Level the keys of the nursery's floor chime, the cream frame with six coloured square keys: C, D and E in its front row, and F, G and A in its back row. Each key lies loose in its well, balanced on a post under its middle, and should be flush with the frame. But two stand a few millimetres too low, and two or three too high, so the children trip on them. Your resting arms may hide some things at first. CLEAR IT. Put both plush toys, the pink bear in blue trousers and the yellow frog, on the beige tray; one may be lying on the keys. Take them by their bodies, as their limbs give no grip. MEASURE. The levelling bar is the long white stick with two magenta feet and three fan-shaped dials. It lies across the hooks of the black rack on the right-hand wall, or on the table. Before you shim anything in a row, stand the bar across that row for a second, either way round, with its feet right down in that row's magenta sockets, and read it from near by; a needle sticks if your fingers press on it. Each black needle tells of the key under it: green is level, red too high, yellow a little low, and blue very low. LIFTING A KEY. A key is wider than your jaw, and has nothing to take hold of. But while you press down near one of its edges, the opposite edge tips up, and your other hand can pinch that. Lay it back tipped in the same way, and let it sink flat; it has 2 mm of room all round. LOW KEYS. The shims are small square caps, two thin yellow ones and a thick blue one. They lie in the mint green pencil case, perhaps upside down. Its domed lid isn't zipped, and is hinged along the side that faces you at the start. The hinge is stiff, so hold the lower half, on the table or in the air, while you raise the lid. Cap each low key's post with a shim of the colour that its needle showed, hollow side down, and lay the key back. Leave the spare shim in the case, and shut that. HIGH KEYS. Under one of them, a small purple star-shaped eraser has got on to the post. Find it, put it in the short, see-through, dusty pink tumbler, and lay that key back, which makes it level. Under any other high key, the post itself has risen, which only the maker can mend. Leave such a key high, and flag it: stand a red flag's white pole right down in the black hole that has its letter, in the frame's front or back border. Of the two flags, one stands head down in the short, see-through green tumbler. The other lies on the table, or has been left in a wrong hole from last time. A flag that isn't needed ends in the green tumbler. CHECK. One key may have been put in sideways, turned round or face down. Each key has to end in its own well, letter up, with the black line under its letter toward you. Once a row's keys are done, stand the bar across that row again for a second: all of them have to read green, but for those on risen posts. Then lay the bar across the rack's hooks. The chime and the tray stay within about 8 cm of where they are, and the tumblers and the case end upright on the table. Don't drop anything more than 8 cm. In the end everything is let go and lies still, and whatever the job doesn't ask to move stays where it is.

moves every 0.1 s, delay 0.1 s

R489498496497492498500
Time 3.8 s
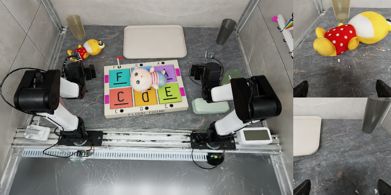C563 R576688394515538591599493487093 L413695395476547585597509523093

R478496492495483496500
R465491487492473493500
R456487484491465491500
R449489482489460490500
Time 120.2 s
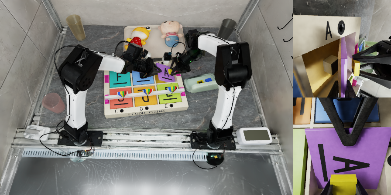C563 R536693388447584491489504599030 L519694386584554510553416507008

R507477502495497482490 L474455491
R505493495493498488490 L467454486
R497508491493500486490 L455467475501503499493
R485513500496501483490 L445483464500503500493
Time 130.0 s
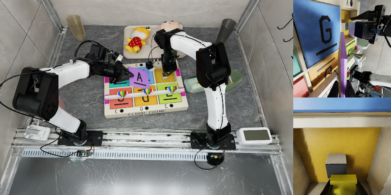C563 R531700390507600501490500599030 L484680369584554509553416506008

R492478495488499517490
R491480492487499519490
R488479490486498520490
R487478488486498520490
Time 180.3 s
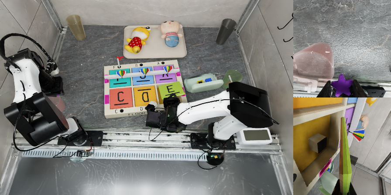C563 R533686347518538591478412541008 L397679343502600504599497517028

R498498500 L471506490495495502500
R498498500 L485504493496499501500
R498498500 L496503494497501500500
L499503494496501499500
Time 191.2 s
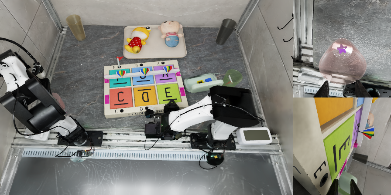C563 R532691339516540590494409541018 L388680341500600500598500521034

R506492496
R502495497
R499495497
R497496497
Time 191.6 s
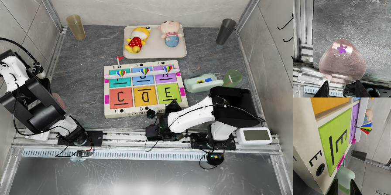C563 R534690339519539590494409541018 L388680341500600500598500521034

R497496497
R497497498
R499498499
hold
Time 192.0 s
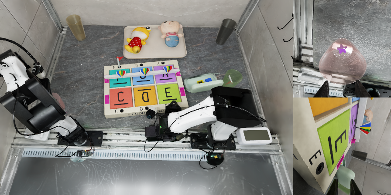C563 R533689338518540590496409542018 L388680341500600500598500521034

hold
hold
hold
R502493513497504504521 L516501502502500495493
R505487526493509507521 L532502504504499491493
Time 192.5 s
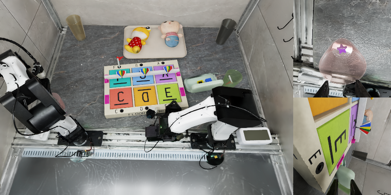C563 R533689338518541589496409542027 L388680341501600500598499521032

R511480543487516513512 L553503506507499484500
R513479553484519516500 L571507505507499478500
R516486553480520518500 L580508504507498474500
R518494550478518518500 L582508505507497472500
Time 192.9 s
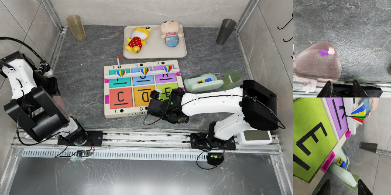C563 R541681354531556577526417550038 L404680344513599510597485518028

R522503544477518520500 L581507505507496472500
R524507541476518522500 L581506506506496472500
R526511537477518524500 L579505508507495472500
R527515536477518524500 L577503510507494472500
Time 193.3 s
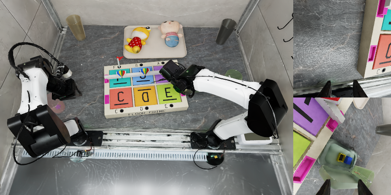C563 R552679366535575556554434553038 L425681344534593516592464514028

R531524531475518524500 L575503511507494472500
R533527528475518524500 L575502513507494472500
R537531524476518525500 L574501515507493471500
R538533520477518526500 L573499518508492471500
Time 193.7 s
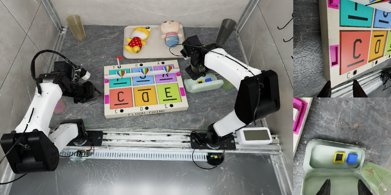C563 R567684377528592529581461544038 L449683344555580522581442510028

R540539513479517525500 L572496521508492471500
R540542507481516523500 L572493523509492472500
R527542502486510519500 L563490525509491475500
R516540501490506515500 L553487526510490477500
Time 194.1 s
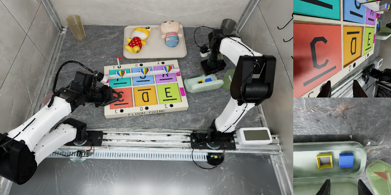C563 R586696380509600503597491524038 L474685343575561526562422505028

R503527502495501510500 L532486525508490483500
R497517505499498507500 L517486521507492488500
R496510505501497504500 L507487515506494492500
R497509505501497503500 L504492509505496495500
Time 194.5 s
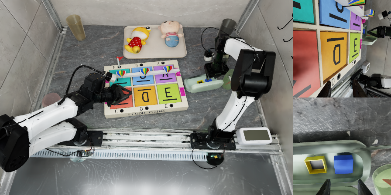C563 R587700379502600498598498522038 L482683348580551533552415506028

R498509505501498503500 L502499504503498498500
R499509504500498503500 L501501502
R499509502 L501502500
R500508501 L501502499
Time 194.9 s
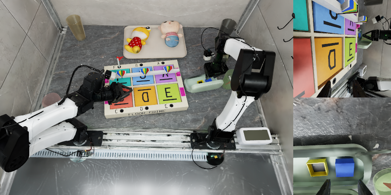C563 R586701381501600499597500524038 L482682349580549536550414505028

R501504500 L501502499
R502502499 L501502499
R502501498
R501501498
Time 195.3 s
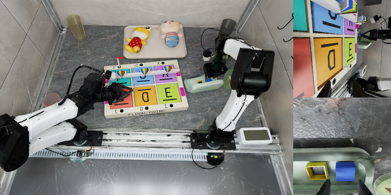C563 R586702381500600499597501524038 L482682349580548536550414504028

R500501498
R500501498
R500501498
hold
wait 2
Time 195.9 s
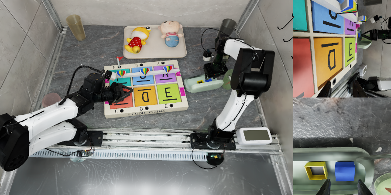C563 R586702381500600499597501524038 L482682349580548536550414505028

hold
R501505500
R503510499
R503509499
R503509500
R502508502
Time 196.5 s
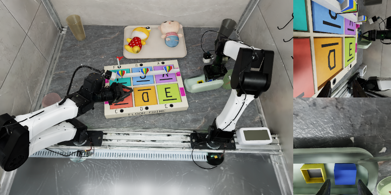C563 R587705379499600497597501523038 L482682349580548536550414505028

R502508502502499499500
R502509502
R502509502
R502508503
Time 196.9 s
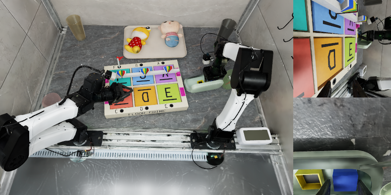C563 R587708379500600498597501524038 L482682349580548536550414505028

R502506502
R502503502
R502501502
R502500502
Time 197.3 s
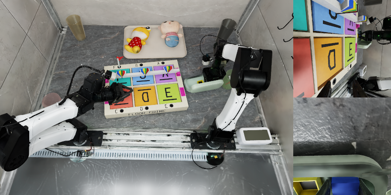C563 R587710380500600499597501524038 L482682349580548536550414505028

hold
hold
hold
hold
R500500500500500500461
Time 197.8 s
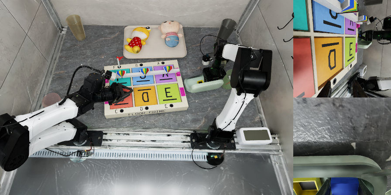C563 R587710380500600499597501524038 L482683349580549536550414505028

R500500500500500500461
R500500500500500500470
R500500500500500500470
R500500500500500500470
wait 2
R500488501
R499476502
R499466503
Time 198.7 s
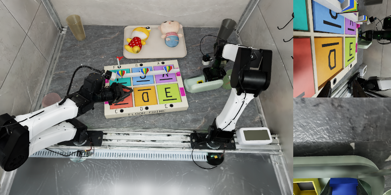C563 R587709379500600498597500524030 L482683349580549536550414505028

R499458505
R499465503
R499473500
R498481499
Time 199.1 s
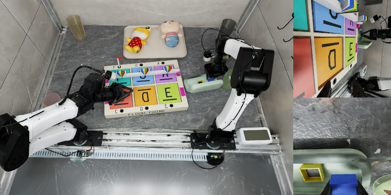C563 R587703381500600497597501524030 L482683349580549536550414505028

R499484500
R499484503503500500490
R499485504503500500490
R499489504503500500490
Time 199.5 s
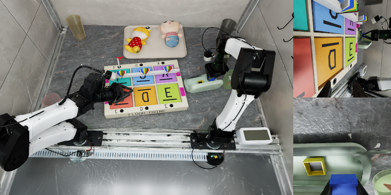C563 R587700380500600498597501524030 L482683349580549536550414505028

R499496502
hold
R499502499
R499502500
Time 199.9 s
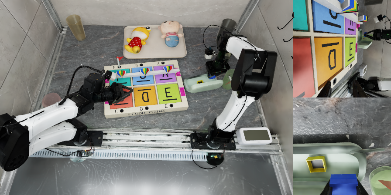C563 R587698381500600499597500524030 L482683349580549536550414505028

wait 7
R487492495501494502490 L497509499499500500500
R474483491503487505490 L495517497
R457472484505479509490 L500520499
R444465477507473512490 L507514504
R436468473507468513490 L509501509503499497500
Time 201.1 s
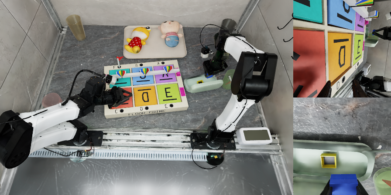C563 R580693380496600503593502535030 L481690347579553533553416508028

R434475470506466514490 L507492509505498496500
R432484469506465515490 L503489508505498496500
R432488469506465515490 L501492506503498497500
R431491470507464516490 L500494505502498498500
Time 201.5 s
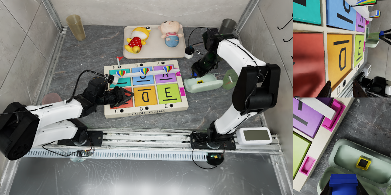C563 R557684371481598507573509568030 L483690348579551533552415506028

R429491474509464517490 L500495504502498498500
R429495476510464517490 L500496504501498498500
R428498476510464518490 L499497503
R428502477511464518490 L499498502
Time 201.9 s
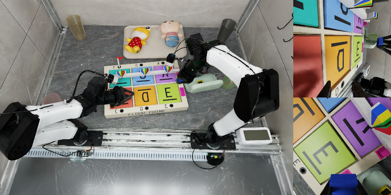C563 R535683363465594504541511590030 L483690349580549534551414506028

R429505478511465519490
R431514479511466519490
R432523481510467518490
R448532487507474514490
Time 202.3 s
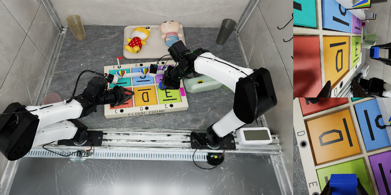C563 R515687355451587498506506600030 L483689349580549535550414506028

R462535493506482511490
R478522499505490509490
R486510502504494507490
R489501503503496506490
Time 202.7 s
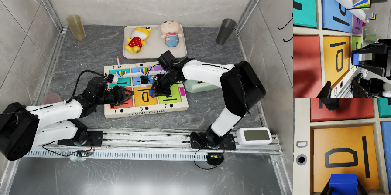C563 R508695353447585494493503600030 L483689349580549535550414506028

R492501500501496505490
R494502498500497504490
R495503497500497503490
R496504497499498502490
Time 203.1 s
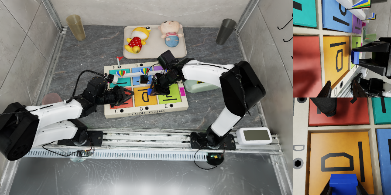C563 R506694355444583496491499600030 L483689349580549535550414506028

R498504497
R499503497
R500501498
hold
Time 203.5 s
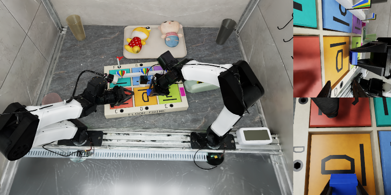C563 R505695354443582494490500600030 L483689349580549535550414506028

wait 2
R501504499 L504502501
R501508499 L506505503
R500508499 L506505503
R500508501 L507505505
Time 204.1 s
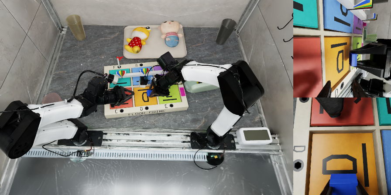C563 R505697353443582494490501599030 L483690349580550534551414507028

R499507502 L508502505
R499507502 L509502505
R499508501 L507500504
R500509501 L506498503
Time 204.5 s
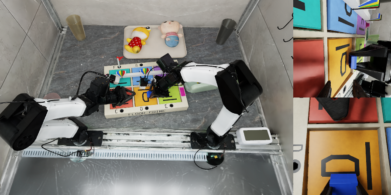C563 R505699353443582494490500599030 L485693350579550534551414508028

R500509501 L505497502
R500506501 L504498501
R500503501 L503499501
L503500501
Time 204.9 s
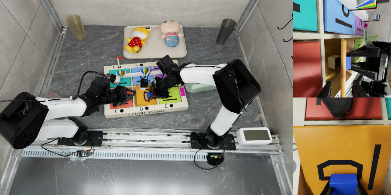C563 R505701353443582494489500599030 L485692351580549535550414507028

L503500501
L502499501
L501498501
L501498501
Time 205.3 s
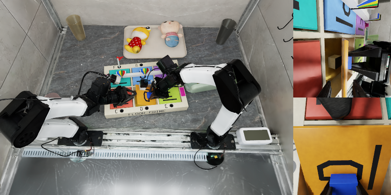C563 R505701353443582494489500599030 L486692351580550535551414507028

L501498501
L501498501
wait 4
L504500502500500501500
L508502502
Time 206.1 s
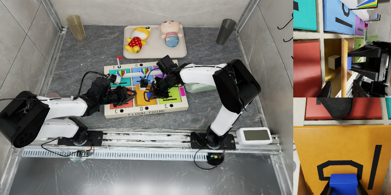C563 R505701353443582494489500599030 L486692351580549535551414507028

L510505504
L509506505
L508503507
L506499506
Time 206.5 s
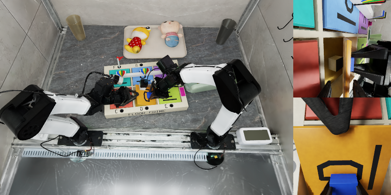C563 R505701353443582494489500599030 L489695351579552533553415508028

L507497506
L507499506
L508502506
L507502505
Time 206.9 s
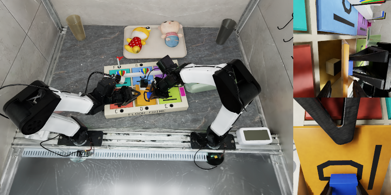C563 R505701353443582494489500599030 L491695352579551534552415507028

L504500504
L502498503
L501498503
L501499502
